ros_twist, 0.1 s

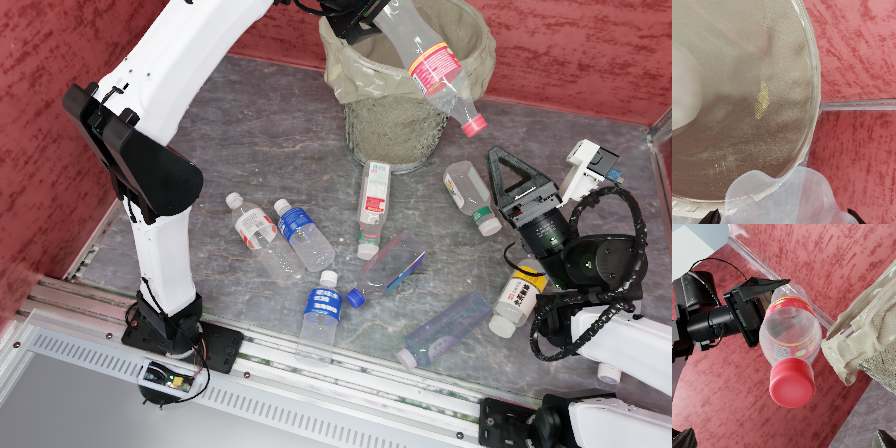R 281 -120 287, 61 70 36, 64 -17 -75, 84. L 440 64 377, 64 -51 -57, 21 -60 77, 58. Camera -120 2 701, 51 13 -85, 25 -97 0

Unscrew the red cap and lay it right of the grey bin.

right_twist: {linear: {x: 0.029, y: 0.026, z: 0.015}, angular: {x: 0.02, y: -0.02, z: -0.02}}
right_gripper: {position: 0.084}
left_twist: {linear: {x: 0.000, y: 0.000, z: 0.000}, angular: {x: 0.00, y: 0.00, z: 0.00}}
left_gripper: {position: 0.032}
